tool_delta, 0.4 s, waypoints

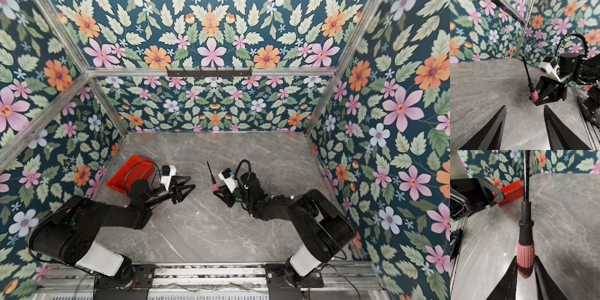R -33 714 348, -84 41 35, 50 34 80, 22. L -147 651 355, 88 7 46, 46 -34 -82, 56. Camera 804, 0 77 63, 100 0 0

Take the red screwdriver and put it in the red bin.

R554489505513540491478 L524525569492507506497
